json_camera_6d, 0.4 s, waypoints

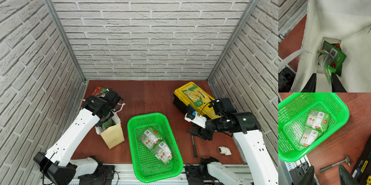R 272 186 663, -48 36 80, 43 -70 57, 40. L -208 138 715, -33 30 90, 75 -50 44, 24. Camera 883, 0 -63 -78
{"right": {"position": [0.272, 0.186, 0.663], "rotation": [-0.766, -0.618, -0.177, 0.433, -0.699, 0.570], "gripper": 0.040}, "left": {"position": [-0.208, 0.138, 0.715], "rotation": [-0.577, -0.814, 0.058, 0.748, -0.499, 0.437], "gripper": 0.024}}

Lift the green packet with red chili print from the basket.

{"right": {"position": [0.272, 0.186, 0.663], "rotation": [-0.766, -0.618, -0.177, 0.433, -0.699, 0.570], "gripper": 0.040}, "left": {"position": [-0.205, 0.094, 0.658], "rotation": [-0.528, -0.839, -0.133, 0.807, -0.544, 0.230], "gripper": 0.024}}
